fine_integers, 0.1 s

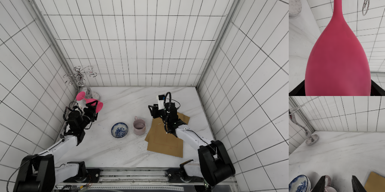R 370 -115 202, 76 56 -33, 46 -82 -32, 42. L 370 257 201, 94 -28 -18, 13 -20 97, 82. Camera -126 -59 899, 64 0 -77, 0 -100 0
36962,-11470,20212,-21739,-3088,-13705,4153,36975,25725,20101,15867,10030,10268,8204

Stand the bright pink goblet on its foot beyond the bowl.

38768,-8593,22870,-19841,-3647,-16039,4148,38243,22821,21501,14886,10262,8656,4105
